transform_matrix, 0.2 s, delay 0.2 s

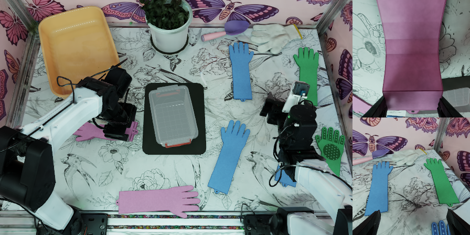R 365 -334 134, 90 -21 -38, -21 -98 4, 91. L 287 154 61, -6 -20 -98, 98 -21 -2, 66. Camera 5 5 864, 38 0 -93, 0 -100 1
right matrix: 0.382 -0.215 0.899 0.365 -0.048 -0.976 -0.213 -0.334 0.923 0.039 -0.383 0.134; gripper: 0.091
left matrix: 0.199 0.978 -0.059 0.287 0.959 -0.207 -0.196 0.154 -0.203 -0.018 -0.979 0.061; gripper: 0.066

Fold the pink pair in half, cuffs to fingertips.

left matrix: 0.213 0.973 -0.085 0.297 0.910 -0.230 -0.346 0.207 -0.356 -0.003 -0.934 0.108; gripper: 0.051
